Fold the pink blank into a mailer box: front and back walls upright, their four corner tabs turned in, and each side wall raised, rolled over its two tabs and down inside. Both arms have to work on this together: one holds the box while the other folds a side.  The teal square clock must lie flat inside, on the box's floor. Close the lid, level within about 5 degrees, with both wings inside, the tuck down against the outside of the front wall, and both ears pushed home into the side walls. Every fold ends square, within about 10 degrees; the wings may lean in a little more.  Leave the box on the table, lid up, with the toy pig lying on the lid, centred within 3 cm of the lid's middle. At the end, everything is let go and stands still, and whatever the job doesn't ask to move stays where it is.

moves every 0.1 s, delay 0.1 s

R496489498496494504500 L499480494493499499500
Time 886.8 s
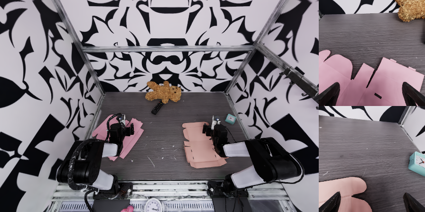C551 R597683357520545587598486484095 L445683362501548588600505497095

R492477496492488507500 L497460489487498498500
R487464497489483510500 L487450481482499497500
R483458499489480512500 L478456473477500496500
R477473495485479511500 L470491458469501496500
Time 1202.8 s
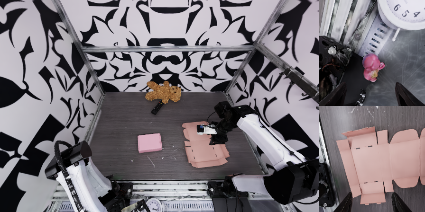C551 R574657321479598495508507599060 L464683241504599515544512411075

R505502495497500498500
R504501495497500498500
R504501495
R503501497
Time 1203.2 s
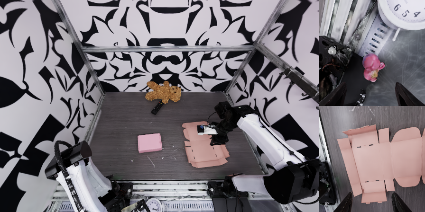C551 R574657320480598494509508599060 L464683241503599515544512411075

R502501499
R500500499
R500500500
hold
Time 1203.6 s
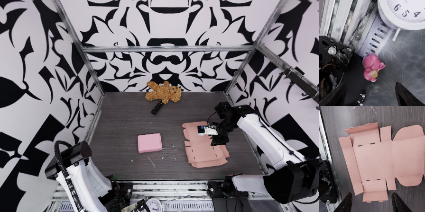C551 R575657319481598492509510599060 L464683241504599515544512411075

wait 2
L500509501
L500517501
L501516501
L503515498499500500495
L504514497498500500495
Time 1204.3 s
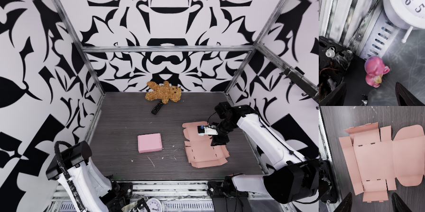C551 R575657320481598492509510599060 L464687242503599516543514411074

L503515498
L503513498
L503509496
L503508497
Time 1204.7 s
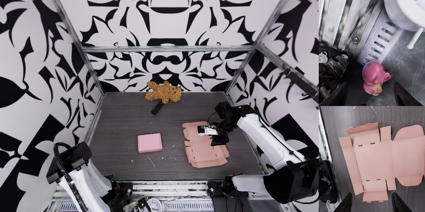C551 R575657320481598492509510599060 L464692243503599516544513411070

L502508498
L502510499
L502510499
L502507498
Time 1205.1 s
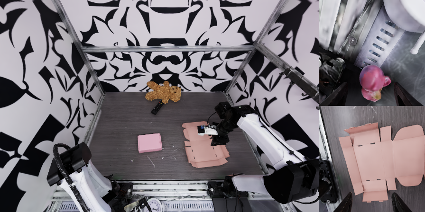C551 R575657320481598492509510599060 L464694243503599516544513411070

L502504498
L502502498499500500495
L501502499500500500495
L500501499500500500492
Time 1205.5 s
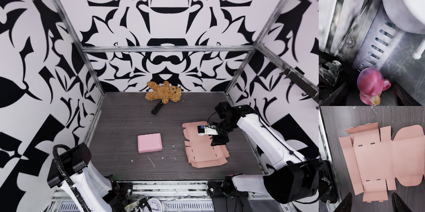C551 R575657320481598492509510599060 L465695243503599515543512411067

L500501499500500500492
L500501500500500501492
L500501500500500501492
L500501500500500500495
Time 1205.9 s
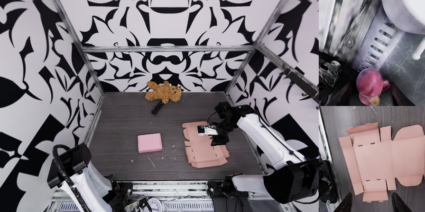C551 R575657320481598492509510599060 L465695242503599515543512411056

hold
hold
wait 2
L499500500500500500495
L499500500500500500495
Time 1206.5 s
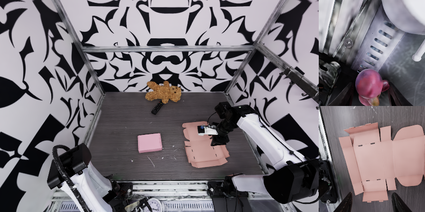C551 R575657320481598492509510599060 L465695242503599515544512411052

L500499500500500500492
L500499500500500500492
L500499500500500500492
L500499500500500500492
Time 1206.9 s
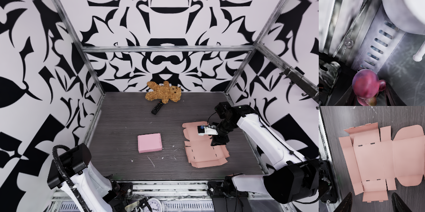C551 R575657320481598492509510599060 L465695242503599515544512411040

L500499500500500500494
L500499500500500500495
L500499500500500500495
L500499500500500500506
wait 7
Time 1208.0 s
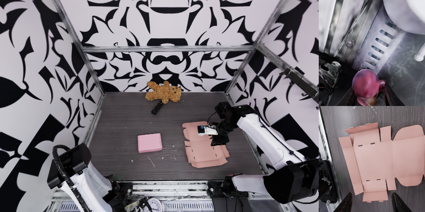C551 R575657320481598492509510599060 L465695243503599515544512411040

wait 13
L500492498
L499483497
L499476496
L497474498
L495484502
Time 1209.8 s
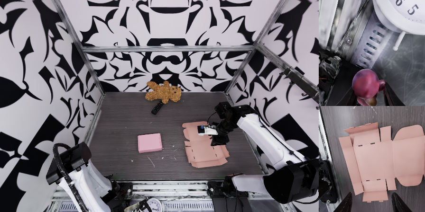C551 R575657320481598492509510599060 L466688240505599513543509410040

L494493505503499502500
L494499506503499502500
L496500504
L497501502
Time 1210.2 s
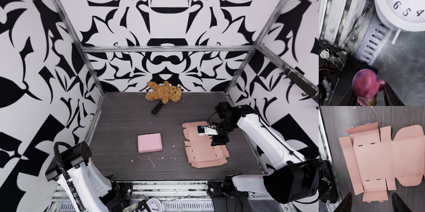C551 R575657320481598492509510599060 L465686241504599515543512411040

L498501501
hold
hold
hold
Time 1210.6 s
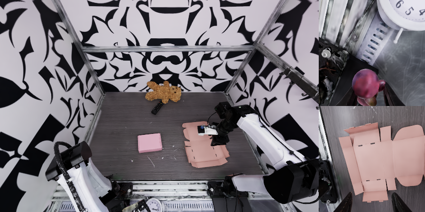C551 R575657320481598492509510599060 L465686241504599515544512411040

L503485499
L506470498
L511458498
L513456501
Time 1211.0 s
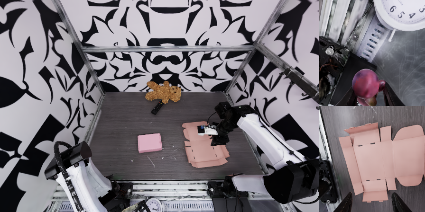C551 R575657320481598492509510599060 L467679238505599513544509411040

L518464515503502502500
L524470524504504503500
L529480532504506503500
L531486533504509502500
